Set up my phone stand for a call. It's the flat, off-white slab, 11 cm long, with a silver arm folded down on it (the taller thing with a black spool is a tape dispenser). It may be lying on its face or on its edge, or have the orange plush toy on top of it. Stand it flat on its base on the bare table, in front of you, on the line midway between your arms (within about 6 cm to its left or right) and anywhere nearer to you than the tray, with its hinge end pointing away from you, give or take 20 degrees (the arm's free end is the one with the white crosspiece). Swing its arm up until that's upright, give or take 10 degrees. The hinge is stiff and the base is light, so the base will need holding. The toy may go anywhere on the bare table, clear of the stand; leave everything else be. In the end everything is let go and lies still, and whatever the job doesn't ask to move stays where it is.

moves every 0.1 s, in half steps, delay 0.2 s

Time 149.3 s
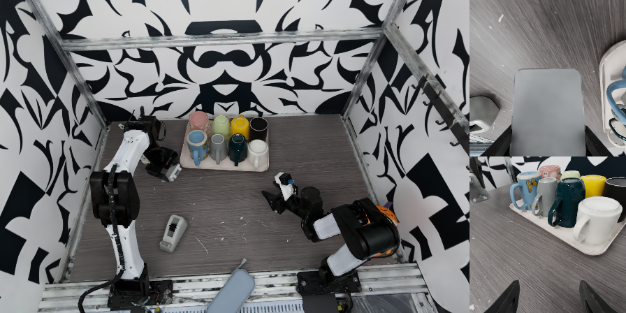C555 R530725376431528566570506571061 L443721386530595497542490590065

R447458487515472517500 L568436460488494463490
R445462483513470517500 L576436458484494459490
R439458479515468517500 L585436457481492455490
R447462483513472515500 L568442464484494463490
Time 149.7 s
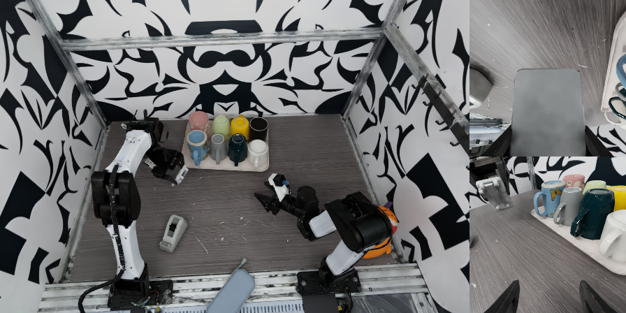C555 R523722373421521557559506580061 L451718382545589491539490592065

R443462481513470517500 L580442462478494459490
R441462481513470517500 L586442463474492456490
R449466483511476515500 L572448468478492463490
R449468485509476513500 L576454470474492462490
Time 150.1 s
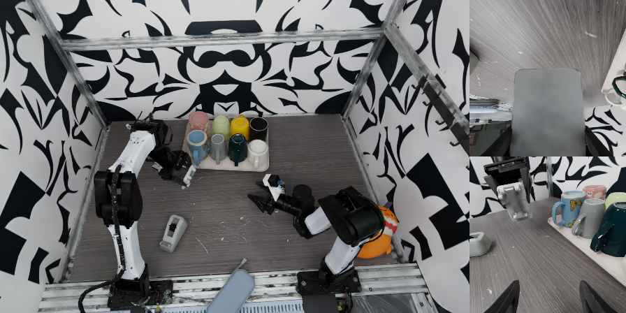C555 R515719371412514546547506588061 L461714379558580486536491593065

R453470489509480513500 L574458472472490462490
R452474491507480512500 L571462476472490462490
R456480492505484510500 L567464476472492464490
R464482494506488508500 L559464485478492469490
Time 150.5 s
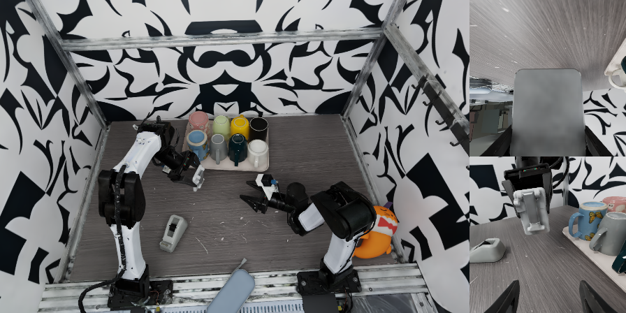C555 R507716369407508536537505593061 L470711376569570481533493594065

R468482496506490506500 L551464489480492471490
R472486498504492506500 L543464490483492475490
R476488499502494506500 L539466490483494477490
R482492499502496504500 L531468492487494481490
